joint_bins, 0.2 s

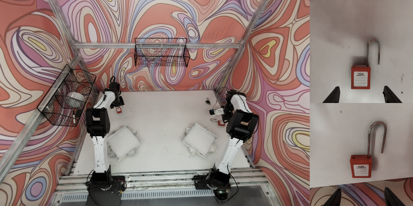R joints -22 128 112 -73 9 -103, 398 -493 73, -4 -15 -99, 99 -16 -2, 60. L joints 0 129 113 -53 -8 -23, 525 326 75, 33 15 -93, 41 -91 0, 60. Camera -118 37 871, 64 -1 -77, -1 -100 1

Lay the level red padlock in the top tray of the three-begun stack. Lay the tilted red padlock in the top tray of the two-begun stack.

127 128 121 136 128 127 161 128 129 121 136 127 126 161
